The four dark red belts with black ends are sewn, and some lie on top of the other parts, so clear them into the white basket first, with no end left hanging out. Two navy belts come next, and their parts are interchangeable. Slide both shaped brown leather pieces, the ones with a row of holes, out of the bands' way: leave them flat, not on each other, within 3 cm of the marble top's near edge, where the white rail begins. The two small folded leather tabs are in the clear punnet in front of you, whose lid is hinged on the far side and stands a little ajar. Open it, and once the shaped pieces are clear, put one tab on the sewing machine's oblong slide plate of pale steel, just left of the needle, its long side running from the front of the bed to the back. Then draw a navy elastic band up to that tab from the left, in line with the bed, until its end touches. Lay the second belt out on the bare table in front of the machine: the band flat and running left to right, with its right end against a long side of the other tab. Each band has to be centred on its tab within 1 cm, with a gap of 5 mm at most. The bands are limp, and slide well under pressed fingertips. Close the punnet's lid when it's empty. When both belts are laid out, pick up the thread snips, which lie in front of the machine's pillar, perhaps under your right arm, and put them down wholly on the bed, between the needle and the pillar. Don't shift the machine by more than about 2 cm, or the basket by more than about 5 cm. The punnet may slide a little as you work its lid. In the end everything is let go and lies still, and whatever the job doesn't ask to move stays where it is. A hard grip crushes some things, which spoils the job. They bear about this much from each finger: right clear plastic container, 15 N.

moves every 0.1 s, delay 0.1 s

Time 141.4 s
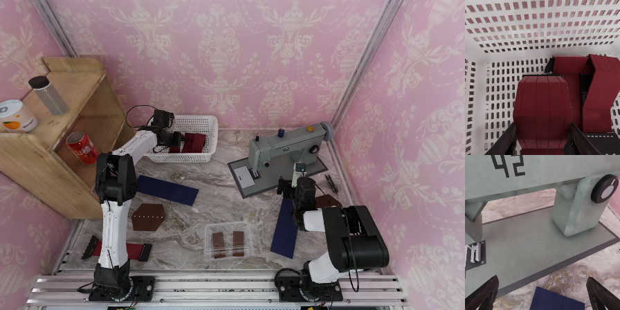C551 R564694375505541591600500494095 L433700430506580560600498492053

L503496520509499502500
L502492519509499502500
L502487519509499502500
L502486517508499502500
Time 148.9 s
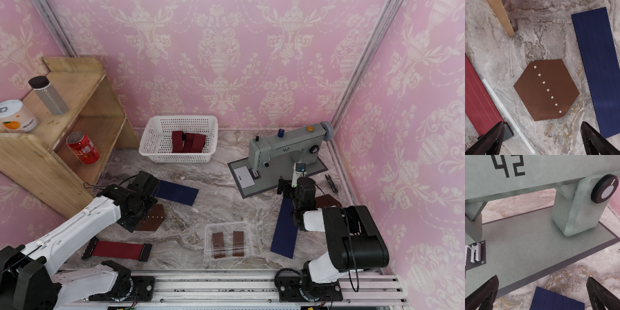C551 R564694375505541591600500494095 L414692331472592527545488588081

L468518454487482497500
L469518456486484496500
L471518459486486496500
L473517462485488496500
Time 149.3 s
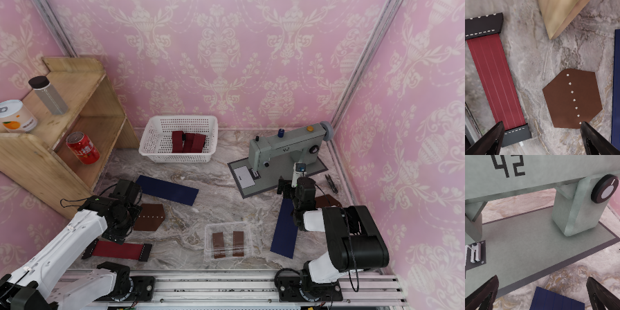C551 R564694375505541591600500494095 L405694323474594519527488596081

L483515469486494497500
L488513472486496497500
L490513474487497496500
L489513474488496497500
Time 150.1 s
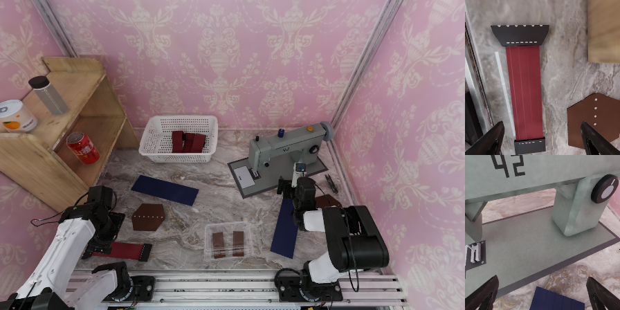C551 R564694375505541591600500494095 L396697316477597510511492599081

L496511478489498497500
L497510480489498497500
L499510482489499497500
L502509483490501497500
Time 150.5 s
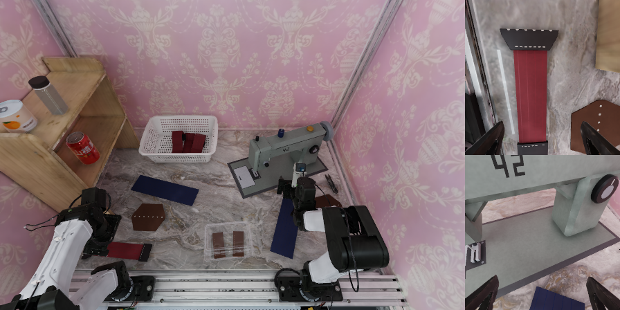C551 R564694375505541591600500494095 L394697314478597509508493599081

L503509484490501497500
L503509484490501498500
L503509484490500498500
L502507486491500498500
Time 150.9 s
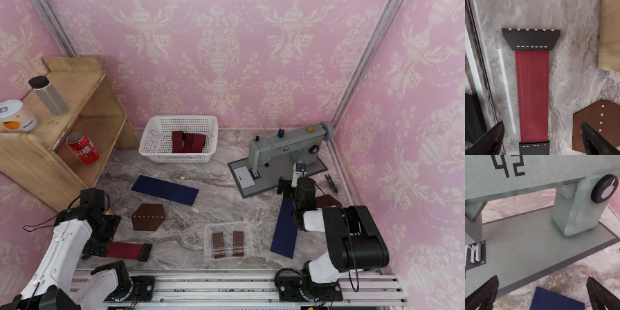C551 R564694375505541591600500494095 L394698313479598507509495599081

L501504490494500499500
L500502494496500500500
L500501497
hold
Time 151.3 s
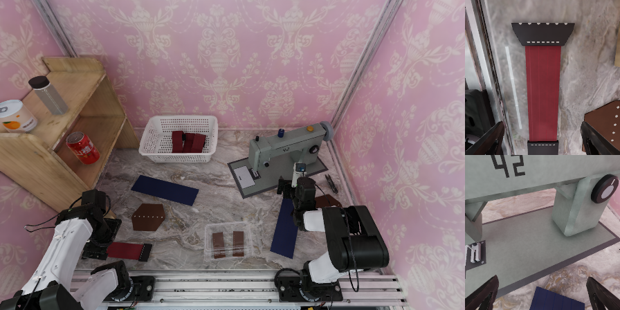C551 R564694375505541591600500494095 L395699310481598501509500600081

hold
hold
hold
hold
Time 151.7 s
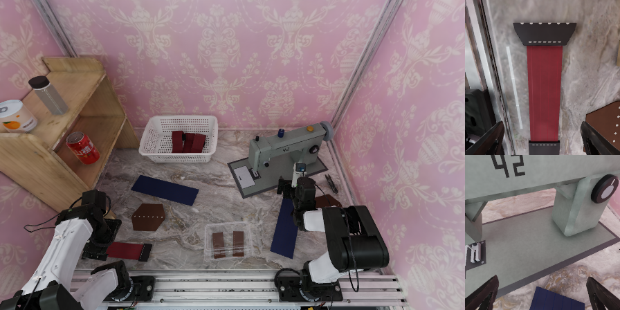C551 R564694375505541591600500494095 L395699310480598501509501600081

hold
hold
hold
L503514501
L505526502
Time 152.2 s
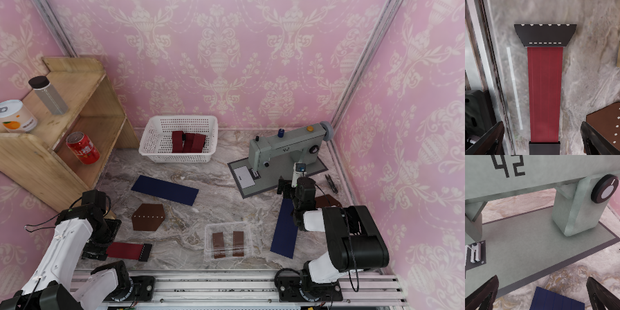C551 R564694375505541591600500494095 L395700310480598501509501600081

L506527503
L502523507503499500500
L499518511505499501500
L499518510505499501500
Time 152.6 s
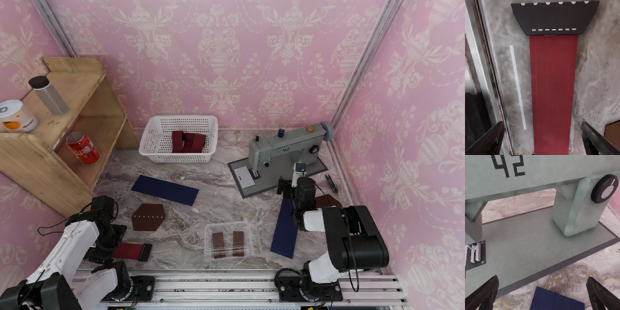C551 R564694375505541591600500494095 L396709308480598498509504599081

L499516509504499501500
L499513510504500501500
L499509510504500501500
L499508509504500501500
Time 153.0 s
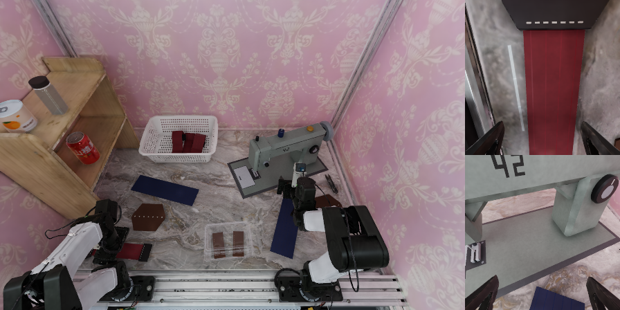C551 R564694375505541591600500494095 L397714309480598498509503600081

L499508507503500500500
L499509506
L499508506
L500506505
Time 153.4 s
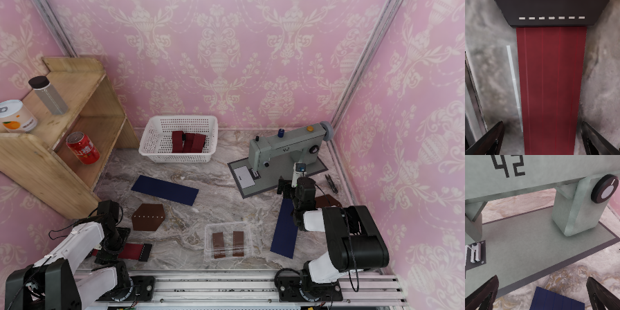C551 R564694375505541591600500494095 L396716310480598500509502600081

L501504503
L501504501
L501504500
L501504500
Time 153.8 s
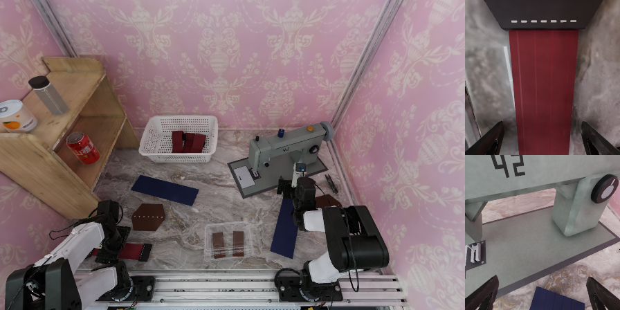C551 R564694375505541591600500494095 L396716311479598501509501600081

L501504500
L501504500
L501504500
L502504499
L502504499
L502504499
L501504499
L501504499
L501504499500500499495
L502504499500500499495
L502503499500500499491
L502502500500500499491
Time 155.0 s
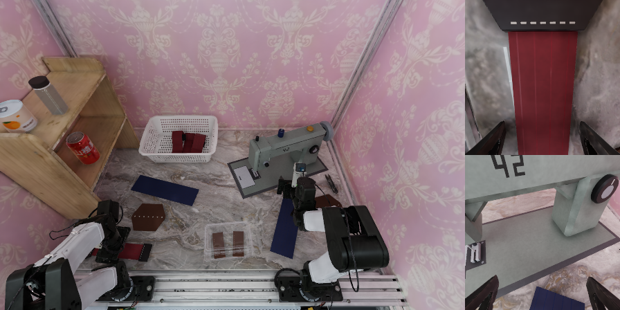C551 R564694375505541591600500494095 L396716311479598501509501600075

L502502499500500499491
L503502499500500499491
L503502499500500498491
L503502499500500498491
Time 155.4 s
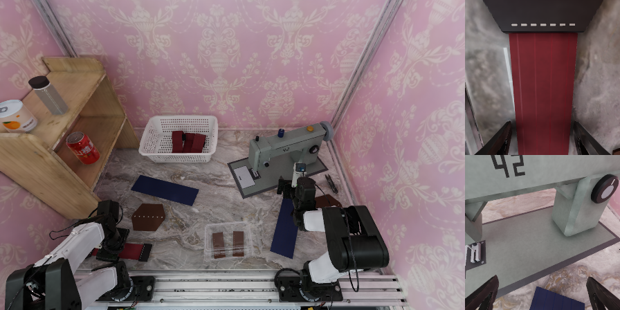C551 R564694375505541591600500494095 L396716311478598501509501600062

L503502499500500498491
L503502500500500498491
L503502500500500498491
L503502500500500498491
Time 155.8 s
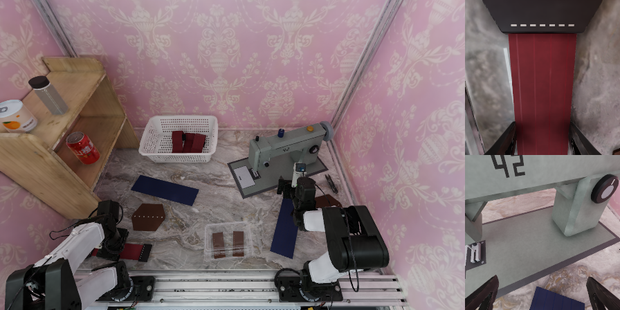C551 R564694375505541591600500494095 L396716311478598501509501600053

L503502500500500498495
L503502500500500498495
L503502500500500498495
L503502500500500498506
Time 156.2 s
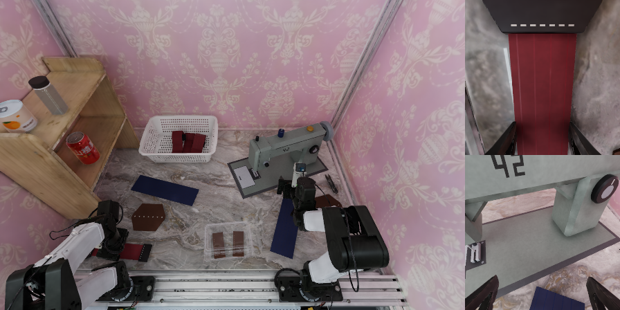C551 R564694375505541591600500494095 L396716311478598501509501600053

L503502500
L503502499
L503502499
L503502499
L503502499
L503502499
L503502499
L503502499
L503502499
L503502499
L503502499
L503483499
L503465499
L504449500500503500500
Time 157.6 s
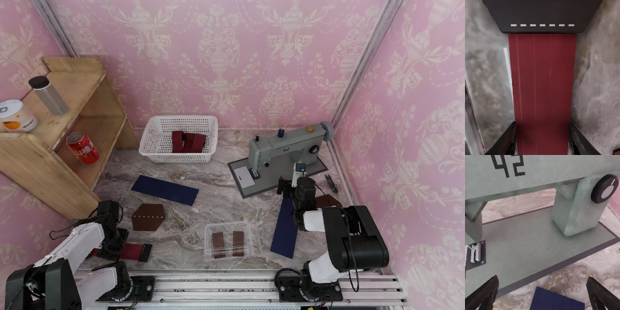C551 R564694375505541591600500494095 L396715310480598500509502600053

L503438504502506504500
L510443509501512508500
L516450511500515512500
L522454522501517515500
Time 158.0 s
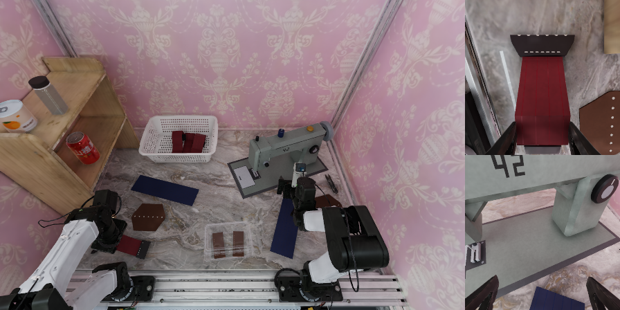C551 R564694375505541591600500494095 L402697316475596510527497596053

L523453533504516516500
L518457538505512514500
L512461539507509512500
L508465537507508511500
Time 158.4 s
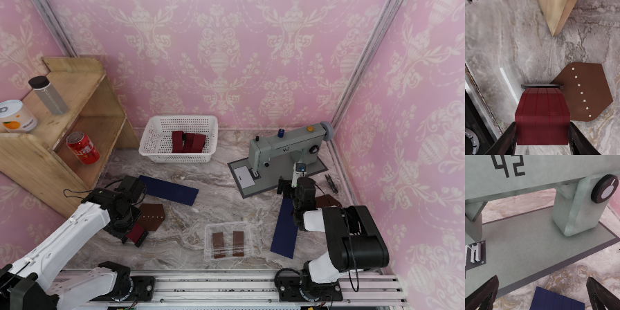C551 R564694375505541591600500494095 L411689326468594515542500591053

L503470527506506509500
L503470530506508508500
L502470533506510507500
L505467541506513508500
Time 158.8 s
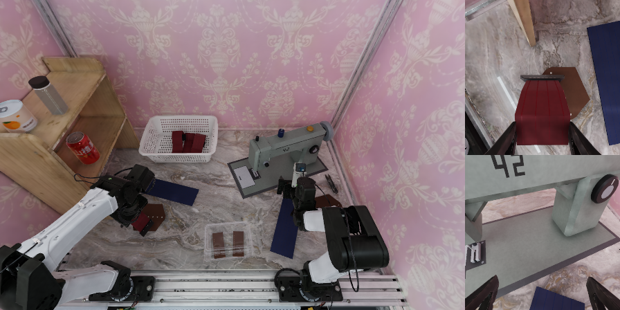C551 R564694375505541591600500494095 L413683334465591520548499588053

L504471534506511507500
L503472537506512507500
L502471539506512506500
L502467547507514506500
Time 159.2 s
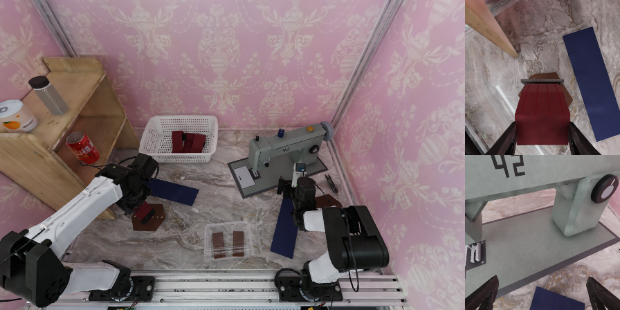C551 R564694375505541591600500494095 L416678343464590525558500581053

L501471539507511505500
L499472540507511506500
L498472541506511506500
L498469549507512506500
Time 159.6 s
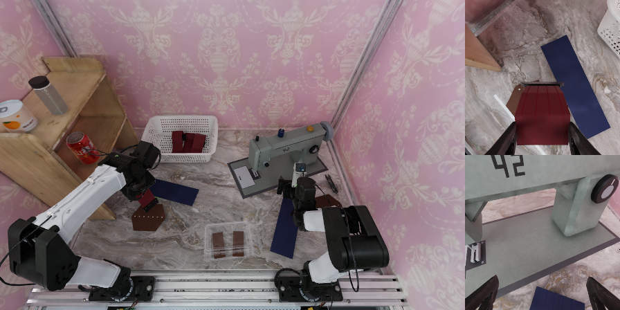C551 R564694375505541591600500494095 L418673356466588532568500574053

L498472540507510505500
L499472540507511505500
L499472542507512505500
L500470550507512504500
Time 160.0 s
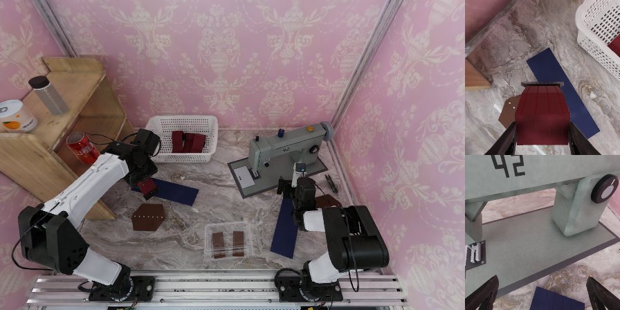C551 R564694375505541591600500494095 L418670365466587537574500567053

L500474542507510503500
L501475541507511503500
L502475543507512503500
L503473551507512502500
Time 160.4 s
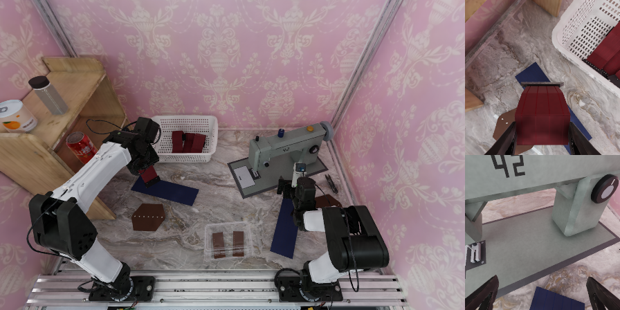C551 R564694375505541591600500494095 L418666376468585541580501560053

L503476543507510502500
L503477542507510502500
L503477542507511502500
L503475550508512502500
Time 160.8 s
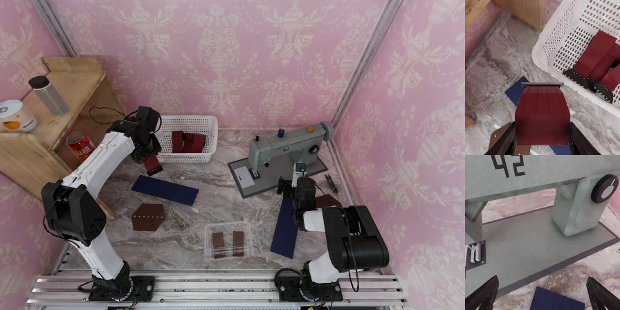C551 R564694375505541591600500494095 L420664388472584546586500552053

L502478541507510502500
L503480541507511502500
L504481544507512502500
L504480551508513501500
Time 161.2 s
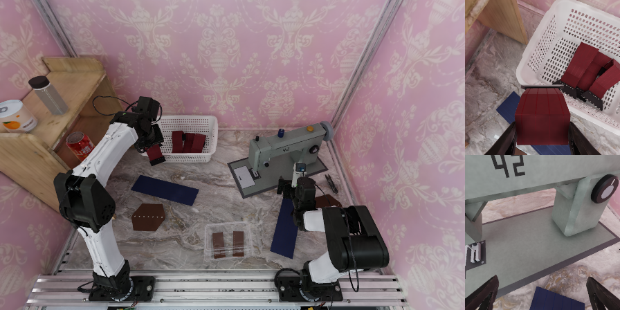C551 R564694375505541591600500494095 L421662400476583551590500543053

L502483540507511501500
L502488539507512502500
L503490541507514502500
L504490551509515502500
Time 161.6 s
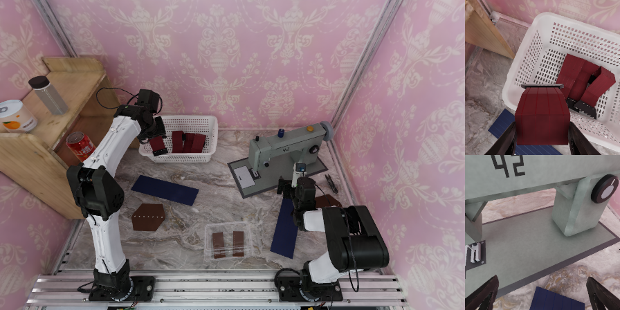C551 R564694375505541591600500494095 L422663411481582555594500533053

L503490542508512501500
L501500535508513501500
L501509530508515501500
L501516534509517501500
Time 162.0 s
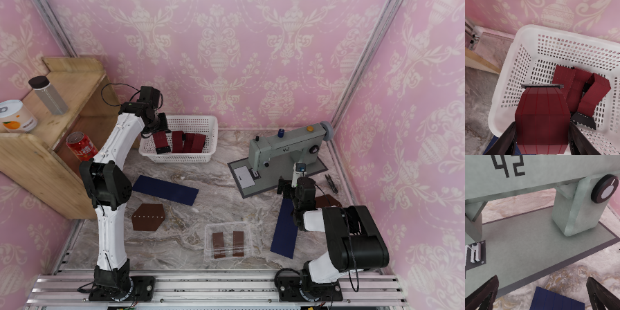C551 R564694375505541591600500494095 L423667421488581558598499521053

L500510529509513501500
L500513526510513501500
L500518522510514501500
L499524520510515501500
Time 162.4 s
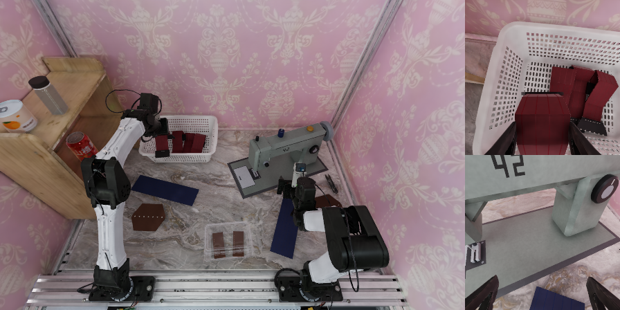C551 R564694375505541591600500494095 L423681425495581558600500509053

L499504520512512501500
L500497527514509501500
L502499532514508500500
L502510532512506500500
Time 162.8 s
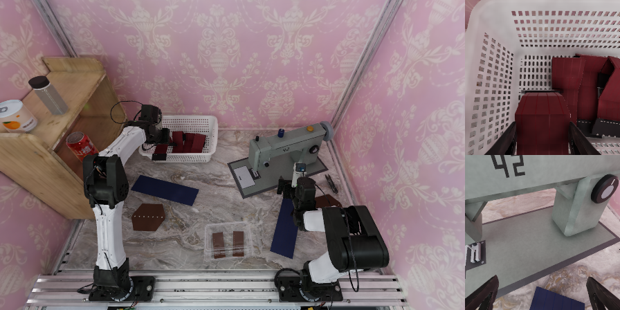C551 R564694375505541591600500494095 L422688427500579561600500500053

L500514524508505501500
L498516521506503501500
L498509521506502501500
L498504522507501500500
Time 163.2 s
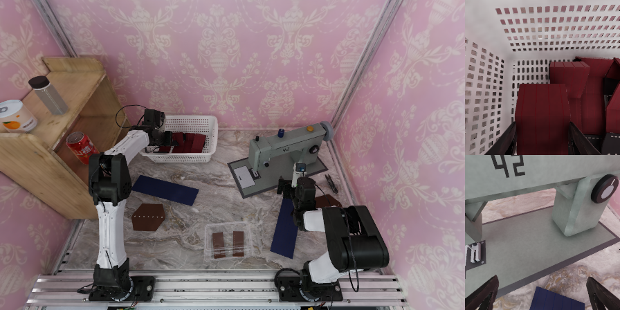C551 R564694375505541591600500494095 L423697430502579561600500497053

L498503522507501500500
L498497522508501500500
L498491522509501500500
L498487522510501500500
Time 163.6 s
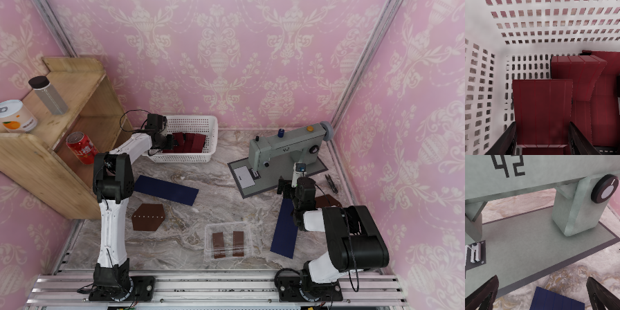C551 R564694375505541591600500494095 L423704431502580559600500497053

L498487522509501500500
L498489522509501500500
L498491521508501500500
L498489519508501500500
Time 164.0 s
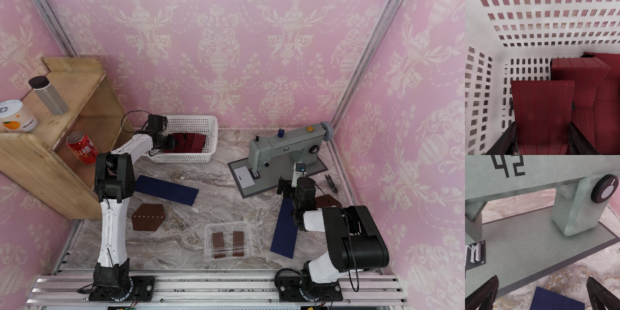C551 R564694375505541591600500494095 L423706433502579561600500497053

L498486518508501500500
L497483517508501500500
L497482517508501500500
L497482516508501500500
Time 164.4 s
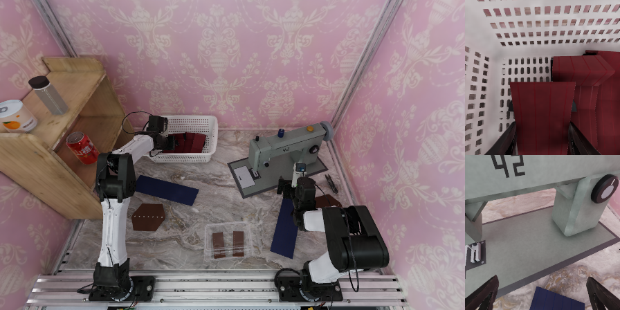C551 R564694375505541591600500494095 L423707433502579561600500497053

L497482516508501500500
L498484514507500501500
L498490510504500501500
L500496505
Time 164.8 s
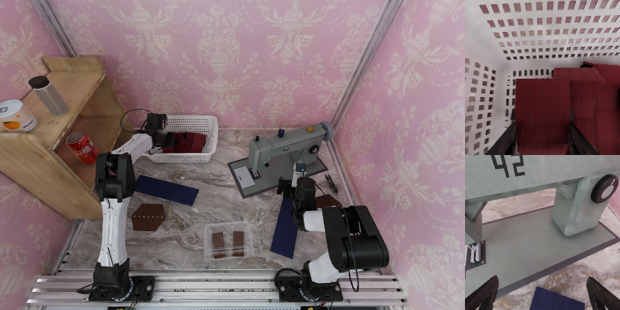C551 R564694375505541591600500494095 L422703437503575566600500496053

hold
L500504498
L501503498
L501503498
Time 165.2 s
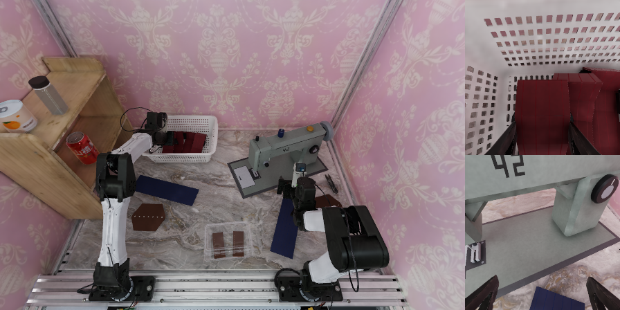C551 R564694375505541591600500494095 L422702438503575566600500496053

L501503498
L501503498
L501503498
L500502498
L500502498
L500502498
L500503498499500500514
L499502498499500500513
L499502498499500500508
L500503498
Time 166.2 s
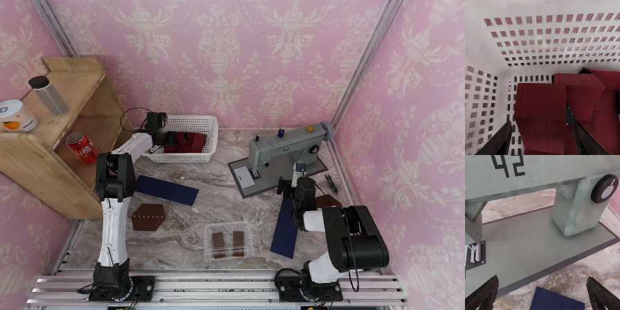C551 R564694375505541591600500494095 L422702438503575566600500496065

L500502498
L500502498
L500487490
L500472482
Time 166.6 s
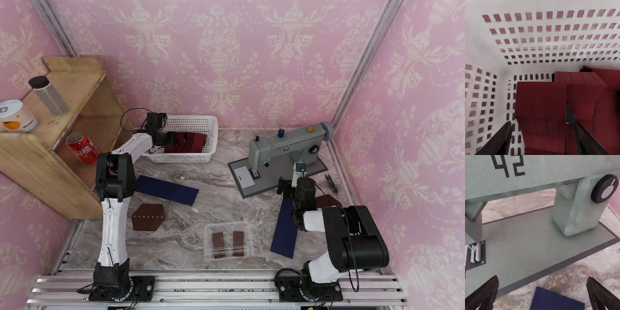C551 R564694375505541591600500494095 L422704437502576565600500496065

L499454473500497500500
L498428471503495499500
L498426484507495499500
L498438479506492499500
